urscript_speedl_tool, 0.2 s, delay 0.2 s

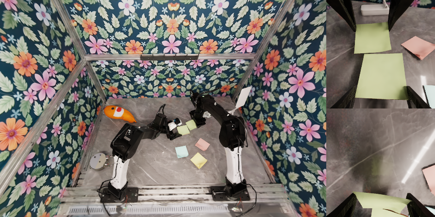R 225 812 547, -2 100 4, 34 4 -94, 74. L 102 836 494, 85 48 20, 24 -2 -97, 75. Camera 893, -1 77 64, 100 1 0

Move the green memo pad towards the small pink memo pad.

speedl(in_tool([-0.030, -0.025, -0.001, 0.09, -0.01, -0.27]), a=5) # right
rq_move(62) # right
speedl(in_tool([-0.041, 0.010, -0.078, 0.07, -0.02, -0.01]), a=5) # left
rq_move(62) # left
